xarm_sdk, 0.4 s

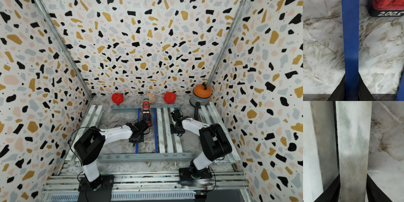R 291 -242 34, 27 0 -96, -6 -100 -1, 52. L 250 54 29, 25 -1 -97, -6 -100 0, 16. Camera -144 -22 891, 67 -5 -74, -9 -100 -1
right.set_servo_cartesian([291.2, -241.6, 34.1, -179.3, -15.5, -3.4])
right.set_gripper_position(472)
left.set_servo_cartesian([250.1, 53.6, 29.0, -179.8, -14.4, -3.6])
left.set_gripper_position(145)

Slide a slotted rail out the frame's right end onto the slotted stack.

right.set_servo_cartesian([292.2, -239.8, 36.1, -179.4, -15.2, -3.3])
right.set_gripper_position(86)
left.set_servo_cartesian([248.6, 55.6, 27.0, -179.5, -13.9, -3.8])
left.set_gripper_position(0)
